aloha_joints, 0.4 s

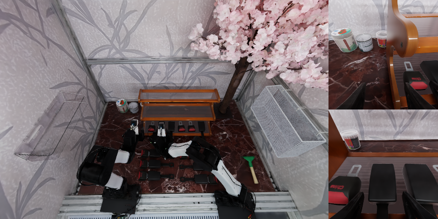R joints 60 138 82 21 52 28, 387 109 40, 94 6 -34, 6 -100 0, 66. L joints -9 85 15 50 -8 -3, 363 264 97, 94 -2 -35, -2 -100 0, 61. Camera -125 51 905, 63 5 -77, 6 -100 -1
[-0.164, 1.483, 0.267, 0.864, -0.145, -0.051, 0.65, 1.052, 2.403, 1.432, 0.372, 0.905, 0.490, 0.71]

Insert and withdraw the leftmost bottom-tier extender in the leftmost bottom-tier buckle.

[-0.164, 1.483, 0.267, 0.864, -0.145, -0.051, 0.65, 1.052, 2.406, 1.430, 0.375, 0.898, 0.489, 0.71]
